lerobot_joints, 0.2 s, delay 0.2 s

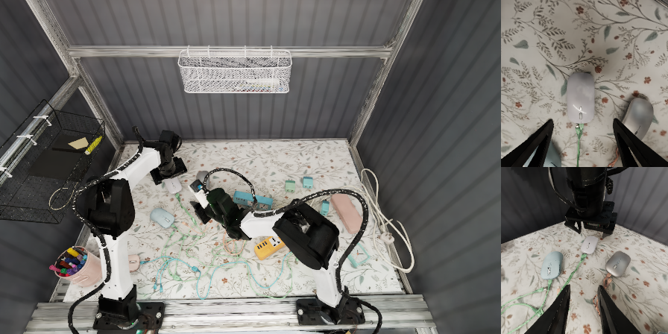R joints 52 113 62 29 3 0, 340 123 125, 60 70 -38, 76 -65 1, 39. L joints -10 124 103 -52 -12 -38, 484 254 83, 31 16 -94, 48 -88 1, 83. Camera -124 -63 885, 63 -1 -78, -2 -100 0
{"right_j1.pos": 51.8, "right_j2.pos": 112.8, "right_j3.pos": 61.9, "right_j4.pos": 29.4, "right_j5.pos": 3.1, "right_j6.pos": -0.5, "right_grip.pos": 40, "left_j1.pos": -9.9, "left_j2.pos": 123.8, "left_j3.pos": 102.7, "left_j4.pos": -52.2, "left_j5.pos": -11.9, "left_j6.pos": -37.7, "left_grip.pos": 87}

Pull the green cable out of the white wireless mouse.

{"right_j1.pos": 51.8, "right_j2.pos": 112.8, "right_j3.pos": 61.9, "right_j4.pos": 29.4, "right_j5.pos": 3.1, "right_j6.pos": -0.5, "right_grip.pos": 40, "left_j1.pos": -7.8, "left_j2.pos": 129.7, "left_j3.pos": 98.8, "left_j4.pos": -41.7, "left_j5.pos": -11.6, "left_j6.pos": -35.6, "left_grip.pos": 81}
